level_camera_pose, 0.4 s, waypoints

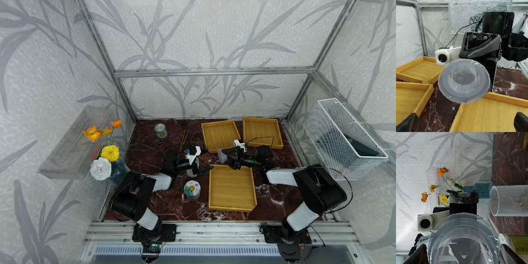R 105 696 427, -97 1 24, 0 100 -1, 73. L 27 698 412, 97 1 24, 24 -3 -97, 92. Camera 888, -3 76 64, 100 3 0
R526674357403501524500600499073 L507674353597501524524497403092

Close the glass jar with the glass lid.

R526673357403501523501600500068 L507673353597500524524499403093
